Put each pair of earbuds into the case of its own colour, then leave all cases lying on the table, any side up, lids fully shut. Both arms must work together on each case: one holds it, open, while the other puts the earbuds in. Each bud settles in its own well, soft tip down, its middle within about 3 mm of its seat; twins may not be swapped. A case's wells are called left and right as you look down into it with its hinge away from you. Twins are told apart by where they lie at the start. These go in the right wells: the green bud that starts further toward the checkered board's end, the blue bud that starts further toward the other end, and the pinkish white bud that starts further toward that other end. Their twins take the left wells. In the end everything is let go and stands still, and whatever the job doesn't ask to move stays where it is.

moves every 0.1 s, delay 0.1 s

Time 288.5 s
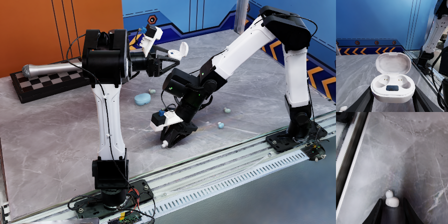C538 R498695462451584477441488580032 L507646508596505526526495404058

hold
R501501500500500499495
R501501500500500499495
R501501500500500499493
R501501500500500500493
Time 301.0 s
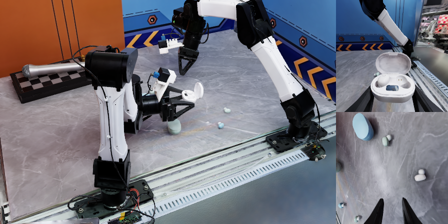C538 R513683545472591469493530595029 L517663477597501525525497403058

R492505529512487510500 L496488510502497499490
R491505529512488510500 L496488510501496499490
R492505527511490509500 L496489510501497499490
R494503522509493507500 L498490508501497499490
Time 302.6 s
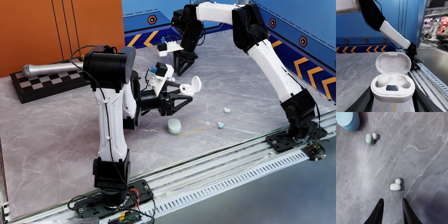C538 R510689554466591476471514595029 L516659480596499528528499404058

R498500507 L499500502
R498500504
hold
hold
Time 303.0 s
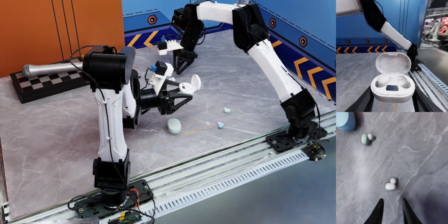C538 R509688556465591478471512595029 L516659480596499529529498404058

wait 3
R499502496
R497504494499502500500
R495508492499504500500
R496509490499506500500
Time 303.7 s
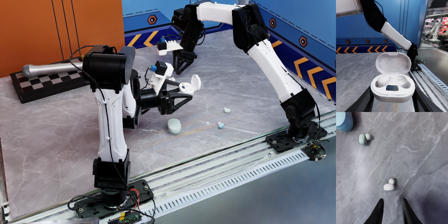C538 R509691556465591478473513595029 L516659480596499529529498404058

R493505491500506501500
R490496493502505502500
R489492495503504503500
R490494494503502502500
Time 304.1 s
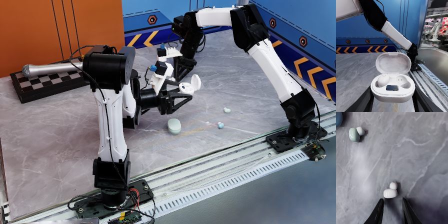C538 R509696555465591478479515597029 L516659480596499529529498404058

R491497493502501502500
R492499493
R493500492
R494500491
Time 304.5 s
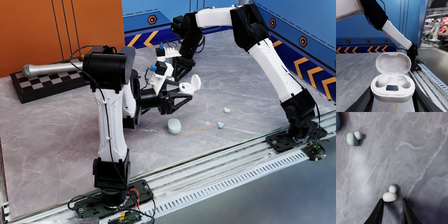C538 R507696555463591480480513597029 L516659480596499529529498404058

R495500491
R496500491
R497500491
R497500491
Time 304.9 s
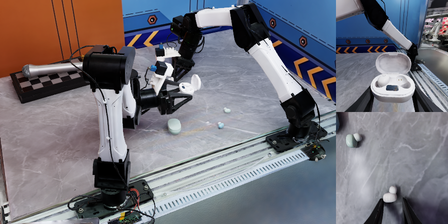C538 R507696555463591481481513597029 L516659480596499529529498404058

R497500492
R498499494
R501500495
R503499498
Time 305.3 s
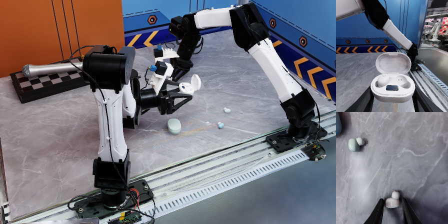C538 R505696553462591481479512597029 L516659480596499529529498404058

R503499499
R503500499
R503499499
R503499499
R503500499
R503499499
R503499499
R503500499
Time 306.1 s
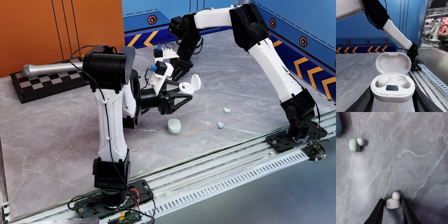C538 R505696553462591481479512597029 L516659480596499529529498404058

R502499499
hold
hold
hold
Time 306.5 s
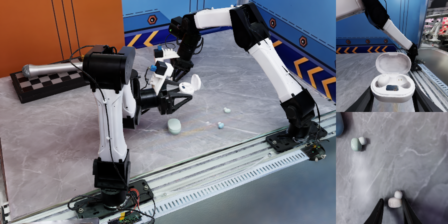C538 R506696552463591480479513597029 L516659480596499529529498404058

hold
R500500502
R499500502
R499500502
R499500502
R499500502501500500495
R499500502501500500495
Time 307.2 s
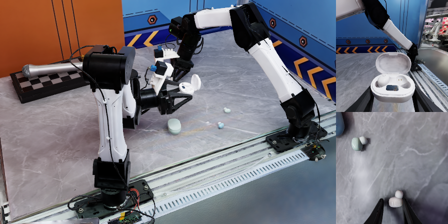C538 R506696552463591480479513597028 L516659480596499529529498404058

R499500502501500500493
R499500502501500501493
R498499502501500501493
R498499502501500501493
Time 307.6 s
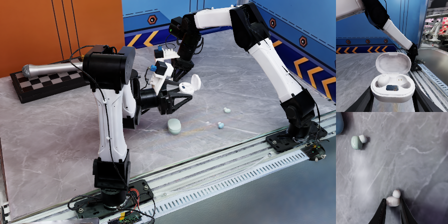C538 R507696552464591480480514597020 L516659480596499529529498404058

R498499502501500501493
R498499502501500501495
R498499502501500501495
R498492501501500501506
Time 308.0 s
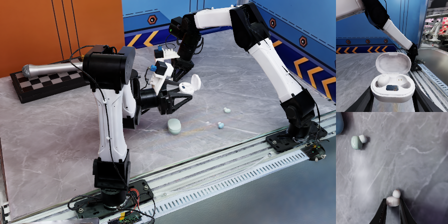C538 R507696552464591480480514597019 L516659480596499529529498404058

R498486501
R500474494505496499500 L499504501
R502463488509492497500 L499507502
R506454479513488495500 L497512503499500501490
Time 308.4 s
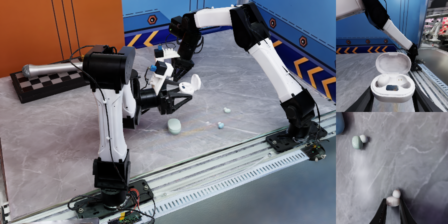C538 R507694552467592481479513597019 L515660481596499529529499404058

R508448472517484495500 L497514504
R509460477513487496500 L497509503499501501490
R513466479514486495500 L498510501
R516471480514485493500 L498510500
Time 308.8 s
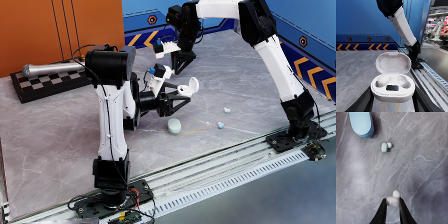C538 R508680544471595490466500594019 L514663482595500530530497405058

R516480484511488494500 L499510499
R514472481513486495500 L499511499500503501490
R515468478516484495500 L499510499501503502490
R513474483513487495500 L499508499501503501490
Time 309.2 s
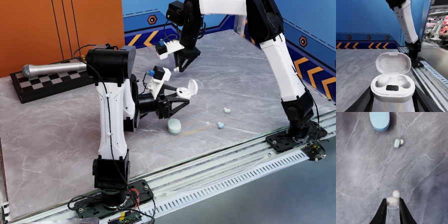C538 R512674538479598498455492589019 L513666483596501530530496405058

R513470480514486495500 L499511499500503501490
R515469480516485495500 L499513499499503501490
R515478484512488495500 L499511499
R513473480514487495500 L499510500
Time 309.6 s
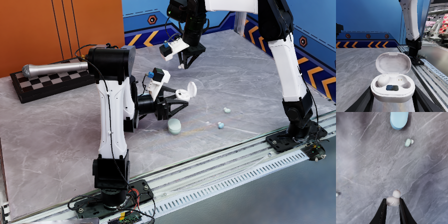C538 R516666531484598508443484581019 L513669484596502528529496404058

R513471478516486495500 L499511501501503501490
R512479482513489495500 L499510500500503501490
R511475478514487495500 L500511501500503501490
R513473478516487494500 L501512501500503501490
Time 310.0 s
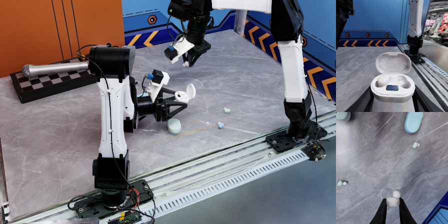C538 R518659524486597517434477571019 L512671485596502528528497404058

R513480483513489494500 L501511501499503501490
R512477477515488494500 L501512501498503500490
R513476476516487494500 L501512502499504500490
R515475472519486492500 L504514504498504500490
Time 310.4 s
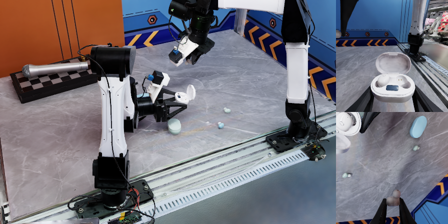C538 R520653516488595529424472559019 L513673487597502526526497403058

R514474468521484492500 L506512504498505500490
R513477471522485492500 L509507504498505500490
R513482475522485492500 L511505503498505499490
R511488479523486492500 L514502502497505499490
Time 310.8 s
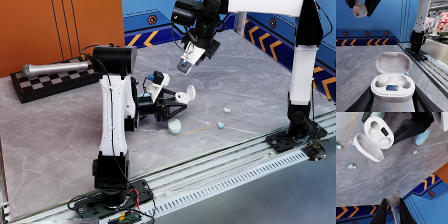C538 R522647503487589543413469539019 L513675491597502524524498403058

R509491481523486492500 L517500500497505499490
R506496482523486492500 L519492500498504499490
R503499483523486492500 L520488501498503499490
R503501487521487493500 L519484501498502499490
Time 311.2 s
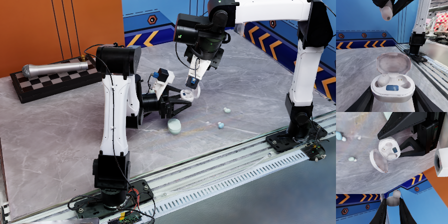C538 R523648494487581557406472518019 L518673491598501519519498402058

R501501492519489495500 L517481501
R500500496516492497500 L514480500499501498490
R499499498514493498500 L512483500
R499496500510495500500 L508490500
